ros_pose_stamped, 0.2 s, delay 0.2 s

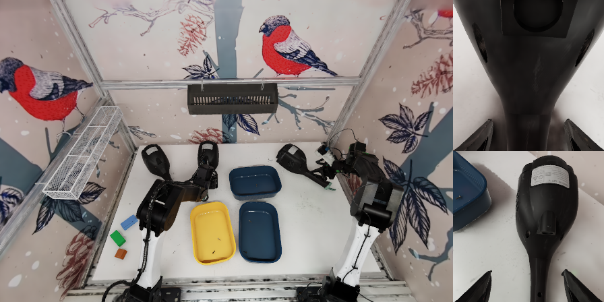R 504 -387 112, 47 59 -66, 78 -62 1, 73. L 516 143 15, 75 -3 -66, -2 -100 3, 73. Camera -93 43 896, 67 0 -74, -1 -100 0
right_pose: {position: {x: 0.5044, y: -0.3872, z: 0.1120}, orientation: {x: -0.819, y: -0.398, z: -0.374, w: 0.178}}
right_gripper: {position: 0.0726}
left_pose: {position: {x: 0.5156, y: 0.1427, z: 0.0149}, orientation: {x: 0.910, y: -0.001, z: 0.414, w: 0.017}}
left_gripper: {position: 0.0728}

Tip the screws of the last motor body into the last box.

right_pose: {position: {x: 0.5043, y: -0.3872, z: 0.1122}, orientation: {x: -0.819, y: -0.398, z: -0.374, w: 0.177}}
left_pose: {position: {x: 0.5031, y: 0.1464, z: 0.0847}, orientation: {x: 0.910, y: 0.002, z: 0.415, w: 0.013}}
left_gripper: {position: 0.0731}
